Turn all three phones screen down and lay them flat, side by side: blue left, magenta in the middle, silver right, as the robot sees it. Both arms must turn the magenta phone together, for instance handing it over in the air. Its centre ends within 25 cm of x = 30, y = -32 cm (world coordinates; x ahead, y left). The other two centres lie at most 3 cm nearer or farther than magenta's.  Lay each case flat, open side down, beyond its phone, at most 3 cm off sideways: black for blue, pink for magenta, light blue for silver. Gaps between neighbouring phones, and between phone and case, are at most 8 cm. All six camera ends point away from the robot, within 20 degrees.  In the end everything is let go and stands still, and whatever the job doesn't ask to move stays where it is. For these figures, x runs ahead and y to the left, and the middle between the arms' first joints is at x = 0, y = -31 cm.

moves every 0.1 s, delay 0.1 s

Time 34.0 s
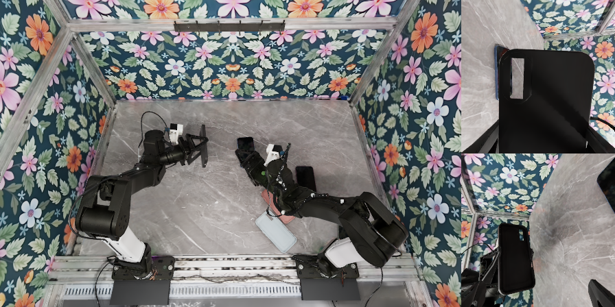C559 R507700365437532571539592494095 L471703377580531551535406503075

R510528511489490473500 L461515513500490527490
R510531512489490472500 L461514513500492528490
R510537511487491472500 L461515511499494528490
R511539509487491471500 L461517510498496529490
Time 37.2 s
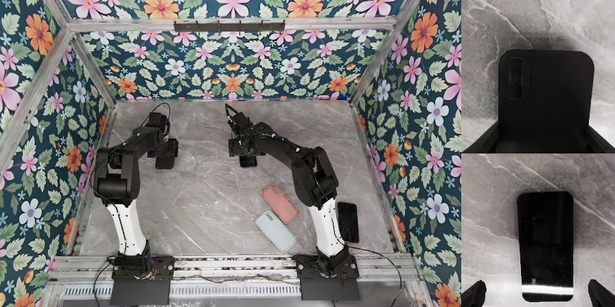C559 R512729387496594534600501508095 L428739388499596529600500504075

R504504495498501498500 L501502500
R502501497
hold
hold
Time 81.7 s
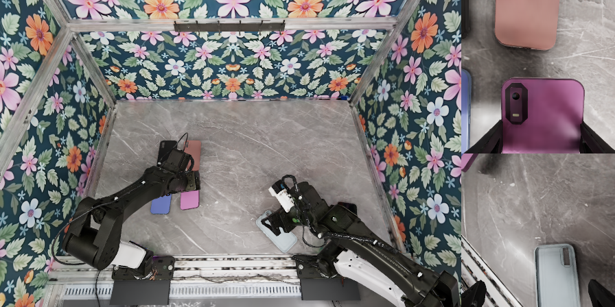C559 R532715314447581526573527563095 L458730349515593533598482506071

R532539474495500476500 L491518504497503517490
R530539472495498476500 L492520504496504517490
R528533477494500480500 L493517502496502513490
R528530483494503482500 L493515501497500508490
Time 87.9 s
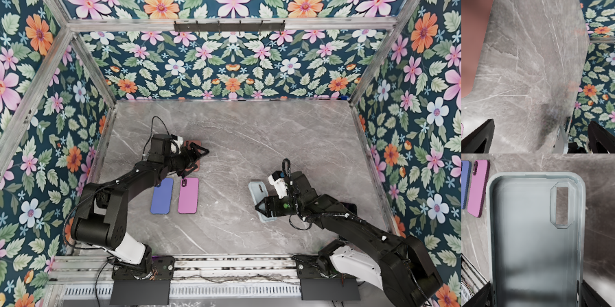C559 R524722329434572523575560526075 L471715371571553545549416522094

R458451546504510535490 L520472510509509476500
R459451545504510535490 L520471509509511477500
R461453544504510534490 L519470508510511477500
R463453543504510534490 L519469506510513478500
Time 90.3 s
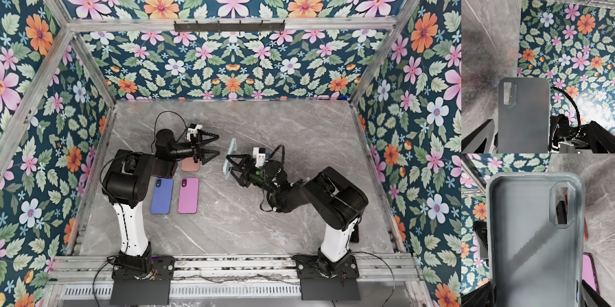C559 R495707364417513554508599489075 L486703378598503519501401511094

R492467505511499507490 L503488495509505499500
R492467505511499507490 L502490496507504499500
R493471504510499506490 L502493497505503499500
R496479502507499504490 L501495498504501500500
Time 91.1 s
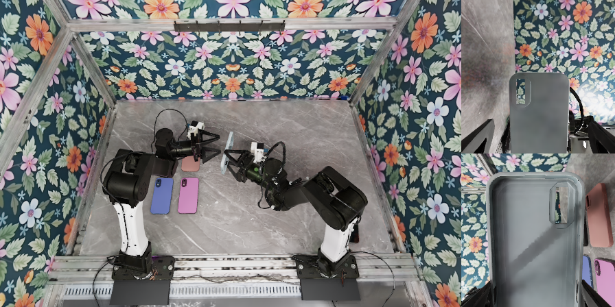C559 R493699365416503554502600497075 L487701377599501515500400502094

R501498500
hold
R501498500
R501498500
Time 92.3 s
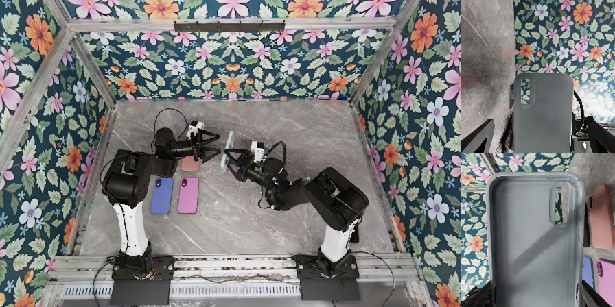C559 R493698365416502554501600499075 L487700377599501515500400503094

R500502500
hold
hold
hold
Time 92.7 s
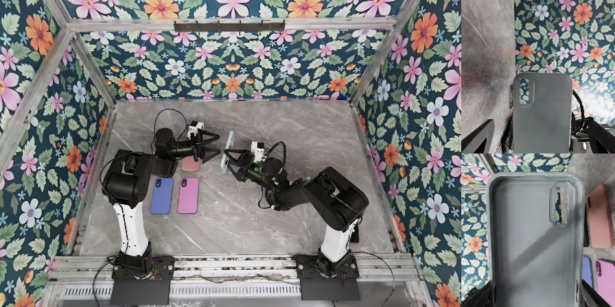C559 R493698365416503554502600498075 L487701377599501515501400503094

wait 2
L509499498
L518499496
L524499494
L524499494
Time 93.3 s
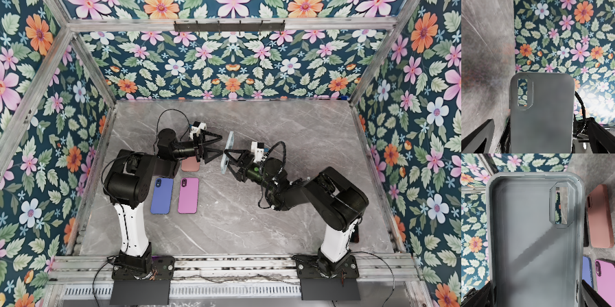C559 R493698365416503554502600498075 L492701375599501514501400503094

L518499498
L514500500
L507500502
L503500503
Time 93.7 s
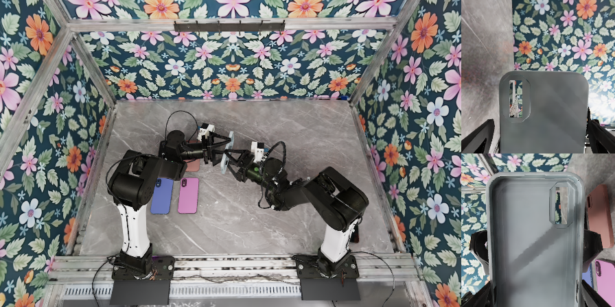C559 R493698365416503554502600498075 L498701373599501514501400503094

L500500503
L499499502
L499499502
hold
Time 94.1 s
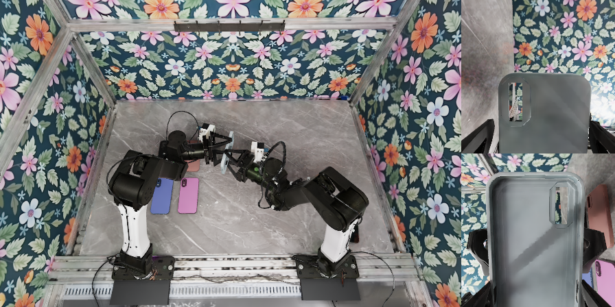C559 R493698365416503554502600498075 L498701374599501515501400504094

L499499501500500500464
L499499501500500500464
L500499501500500500480
L500499501500500500484
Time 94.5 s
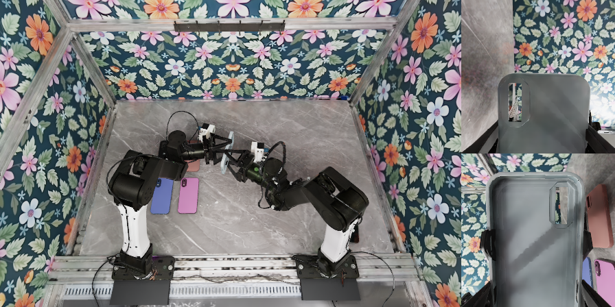C559 R493699365416503554502600498075 L498701374599501515501400504075

L500499501500500500484
L500499501500500500484
R501499500501500501522
R503499499501500501522 L499499501
R510499498501500501517 L495499501
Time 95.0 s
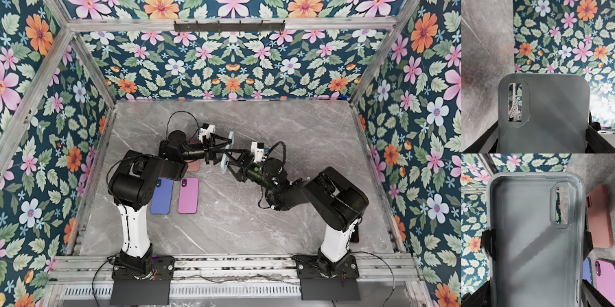C559 R493698365416503554502600498095 L498701374599502515501400504075

R516501496 L492498502
R526503491499499497500 L488498503501498501490
R534503489499499495500 L484499504501495502490
R539505485498499489500 L482500506500491506490
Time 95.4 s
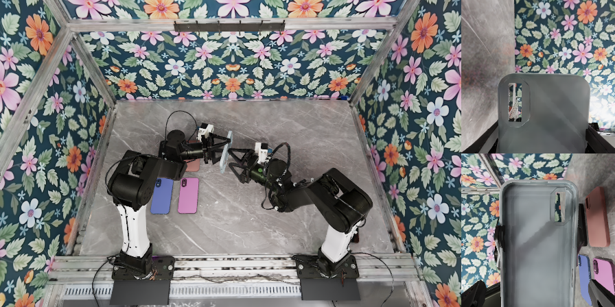C559 R499697364417502555502600499095 L495700375598502517502400504075

R540512481495498484500 L482505507499487510490
R532520482493497484500 L485509508498487510490
R533529480491497481500 L485515511497486513490
R534538478488497479500 L485522514495486516490
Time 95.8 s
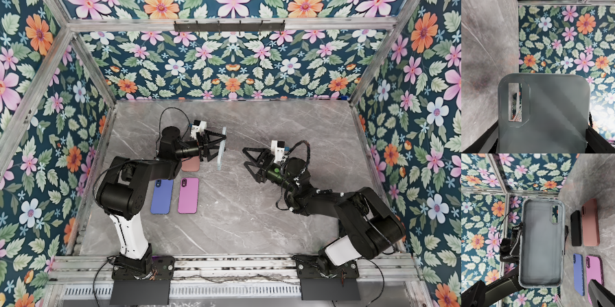C559 R511691361418508556511599503095 L492697377596509528509400502075

R532539478488498480500 L486523513495487515490
R533536477488497480500 L487521515496488517490
R535539474487497479500 L488518518498489518490
R532539476486497481500 L490513517499490516490
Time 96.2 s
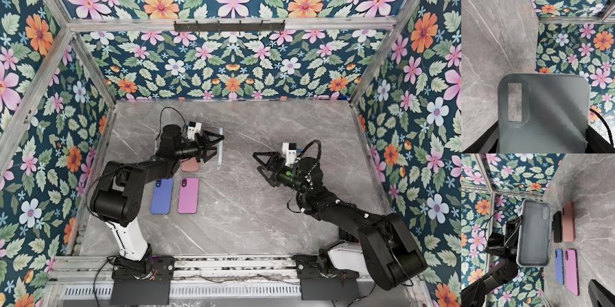C559 R522694356421523557527596500095 L488703380589526538524403509075

R533539473486497481500 L491514516500492518490
R534540471485497480500 L491517515499492520490
R531536473486497482500 L492516513499494518490
R532530472488496482500 L494518512499495519490
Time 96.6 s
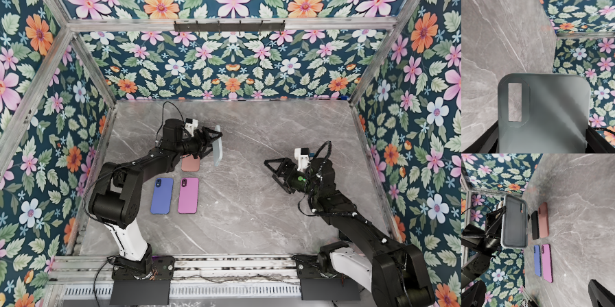C559 R533699351427539556543590494095 L485706385580541545540409512075

R533527472488496482500 L495521511498496520490
R530523474489496484500 L496519510499496518490
R530523472488496484500 L496523510498497520490
R532524469488495484500 L495531509496497522490
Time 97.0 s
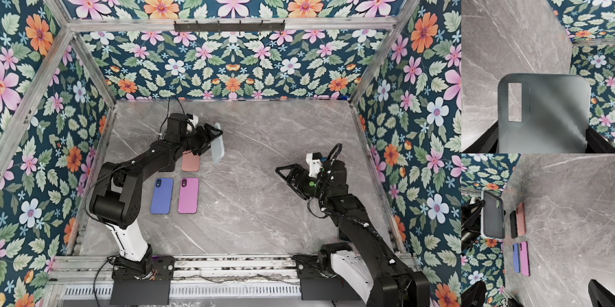C559 R544702347435552555557581491095 L484707388570553548554417513075

R528522471488496486500 L496531509496498520490
R529521469488495486500 L496535508495499521490
R530521467488495485500 L494539507494499522490
R528519470489496487500 L495536507495499520490
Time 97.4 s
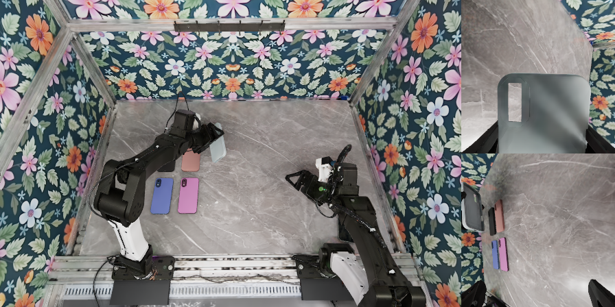C559 R555706342445564553569571487095 L483711391558566548569429514075

R528519468489496486500 L495536506495500521490
R530520467489496485500 L495536505495501522490
R527518470489497487500 L495533505495501520490
R528519468489496487500 L495535503495502521490
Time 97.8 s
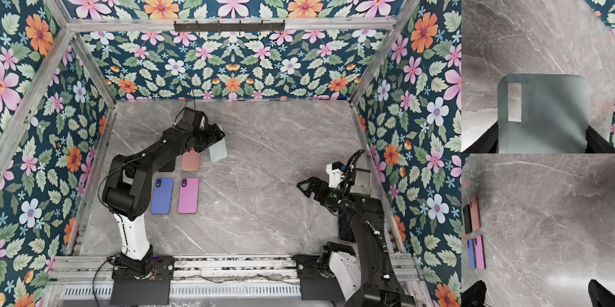C559 R566709336456574551580558484095 L483716393546576546581443515075

R529520467488496486500 L494537502494503522490
R526518470489497488500 L494535502494502520490
R526517469489496488500 L494536501494503521490
R528518468489496487500 L493537500493504522490
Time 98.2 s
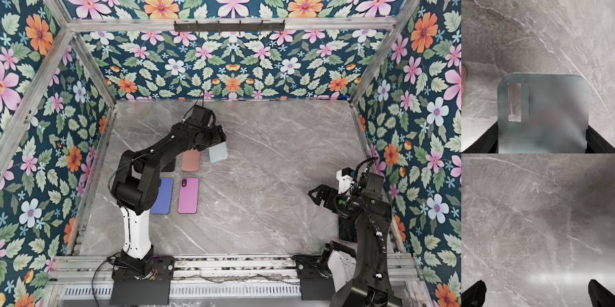C559 R576713330468582548588545482095 L482721394533584543590458513075

R524516470489496489500 L494534500494504520490
R524518469489496489500 L494536499493504521490
R525519468489496489500 L492538496492504523490
R521519471489497491500 L492536497493504521490
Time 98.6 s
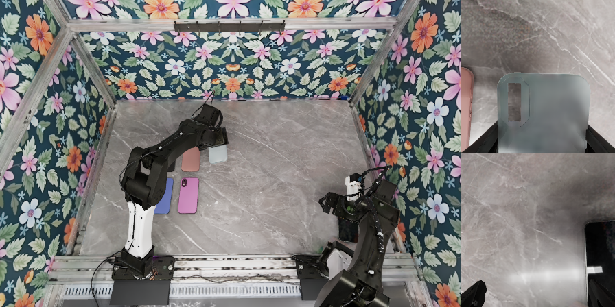C559 R588716325483588545594529480095 L483726396520590540596474509075

R519523470489496491500 L491537496492505521490
R516526470488496492500 L490536494492505521490
R516527471489498493500 L491534496493504520490
R508522477491498497500 L491531494493503516490
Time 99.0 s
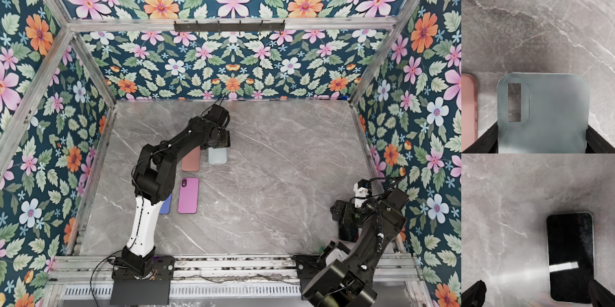C559 R597720319496591541597513480095 L482730396508593536599490504075

R504522482492498498500 L491529493494501512490
R501523484493498499500 L491526494495500508490
R499524484493499500500 L492526495496499506490
R499522485493500501500 L493526496496499505490
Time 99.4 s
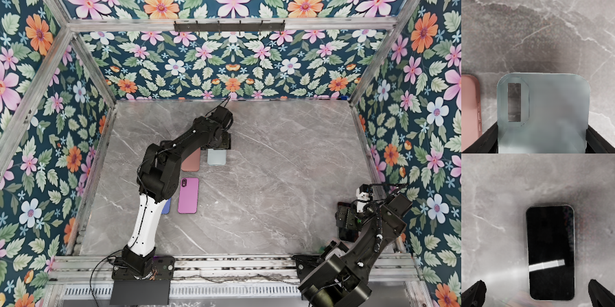C559 R601724317503592538598505482095 L482732396503594535600496502075

R498519487493500502500 L494527495496499505490
R497519488494501502500 L494528495495499505490
R495519487494501503500 L494529495495499505490
R495520486494501503500 L494530495495499505490
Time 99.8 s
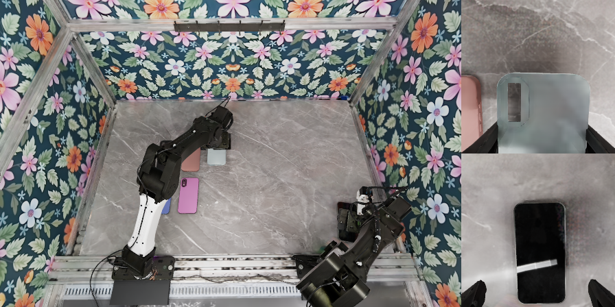C559 R603726316508592537598499483095 L481733396502594534600497502075

R495518487494501504500 L494529495496499504490
R493516488494501505500 L495527496496499504490
R490514489494501506500 L495526495496499504490
R489514489495502507500 L494525495496499504490
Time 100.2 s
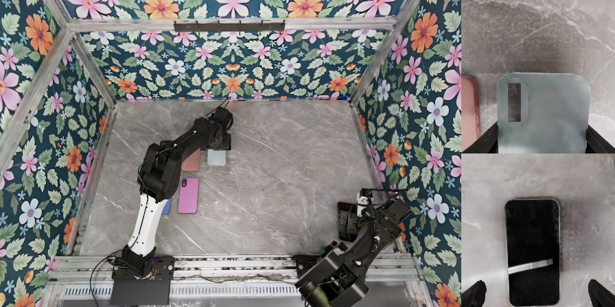C559 R605727315511592537598495483095 L482734396502594534600497501075

R487514489495502508500 L494526495496499504490
R487514489495501508500 L494526495496499504490
R488511491495501507500 L494523494496499504490
R491507493496501505500 L495516495497499503490
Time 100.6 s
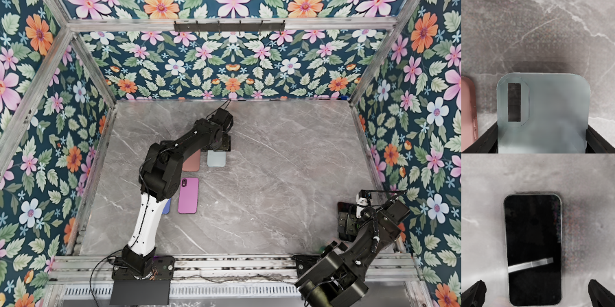C559 R604729314509593535598497482095 L481738395500595532600499502075

R493505495497501504500 L498506498
R495503497498501503500
R497502498
hold
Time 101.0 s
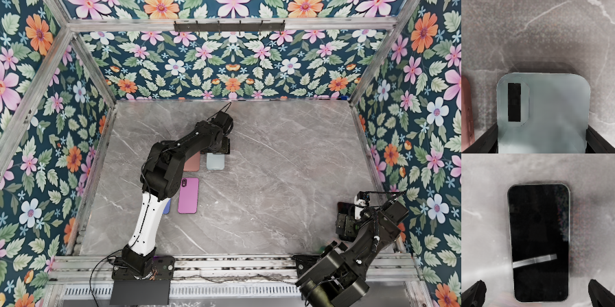C559 R602730313506594533598500482095 L480740395499595531600501502075

hold
hold
hold
R503509502500499500500 L500499500500499500514
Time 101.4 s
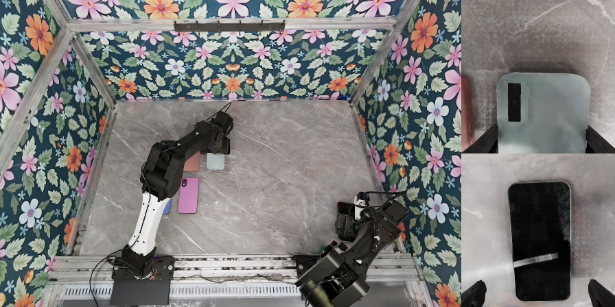C559 R602730312506594533598500481095 L480740395499595531600501502075

R505519503 L500499500500499500507
R506524504 L500498500500500500518
R509521506503497497500 L501496500499500500511
R512513509504497495500 L500490500499500500508
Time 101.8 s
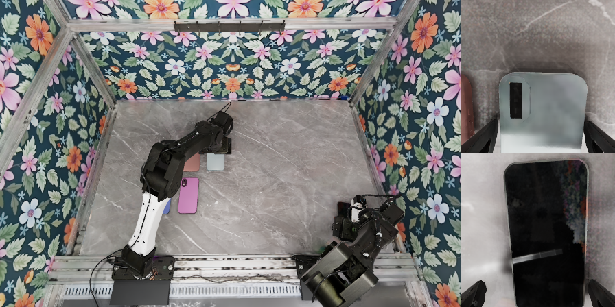C559 R601738311501596529598504481095 L480740395498595531600501502094

R510512508504497495500 L501483500
R508508507504497496500 L501472500
R500500500500500500500 L500500500
R500500500500500500500 L500500500
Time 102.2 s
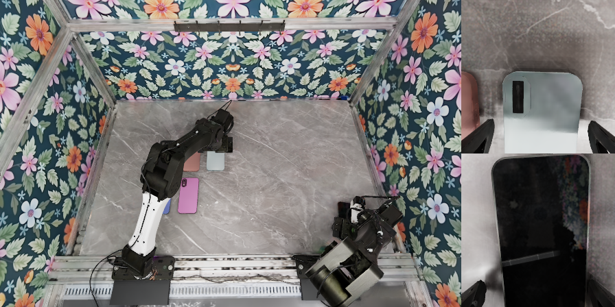C559 R603740312504595531598502481095 L480737395498595531600501502094

R498499499 L499503499
hold
hold
R501500500501499499486
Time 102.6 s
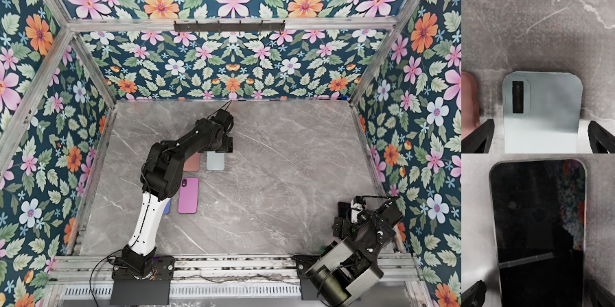C559 R603740312504595531598502481095 L480738395498595530600501502094

R504500500502497498486
R503500500502497499467 L500498500
R501501500502497500474 L500497500
R499500502502497500485 L500490500
